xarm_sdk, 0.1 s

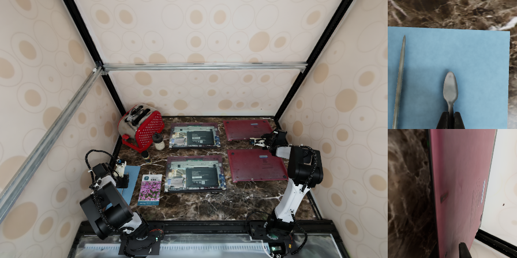R 519 -391 47, 80 3 -59, 59 2 80, 19. L 247 452 24, 47 0 -88, -2 -100 -2, 5. Camera -105 66 907, 63 0 -77, 0 -100 0
right.set_servo_cartesian([519.0, -391.4, 46.7, 126.4, 0.1, 91.9])
right.set_gripper_position(174)
left.set_servo_cartesian([246.5, 451.9, 24.1, -178.8, -27.8, -1.9])
left.set_gripper_position(49)

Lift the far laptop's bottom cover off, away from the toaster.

right.set_servo_cartesian([506.7, -389.4, 24.7, 132.4, -0.1, 91.8])
right.set_gripper_position(186)
left.set_servo_cartesian([240.0, 446.4, 15.7, -179.8, -26.6, -1.4])
left.set_gripper_position(0)
